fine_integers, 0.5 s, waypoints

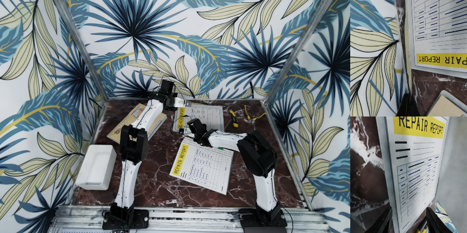R 455 -64 53, 74 -8 -67, 67 -7 74, 50. L 577 67 164, 59 -38 -71, -72 15 -68, 2. Camera -105 79 896, 62 0 -79, -1 -100 -1
45514,-6439,5279,18007,16217,7127,4990,57681,6699,16394,-15869,21601,-10253,210

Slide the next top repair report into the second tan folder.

31147,-6186,12927,18222,13900,7646,5017,57665,6709,16381,-15872,21604,-10244,0
